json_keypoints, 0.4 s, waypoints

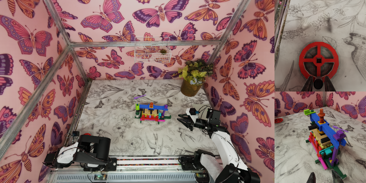R 229 -203 182, 47 83 -28, 87 -49 0, 23. L 117 441 51, 69 2 -72, 3 -100 0, 21. Camera -120 61 885, 63 1 -78, -1 -100 -2
{"right": {"points": [171.7, -303.6, 215.8, 210.0, -192.9, 182.2, 247.1, -214.0, 182.1]}, "left": {"points": [34.8, 438.3, 138.2, 118.0, 419.9, 51.2, 117.0, 461.2, 51.3]}}

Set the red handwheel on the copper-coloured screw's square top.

{"right": {"points": [171.7, -303.6, 215.8, 209.9, -192.8, 182.2, 247.2, -214.0, 182.1]}, "left": {"points": [35.2, 438.6, 139.7, 120.7, 421.1, 54.9, 119.7, 461.9, 55.3]}}
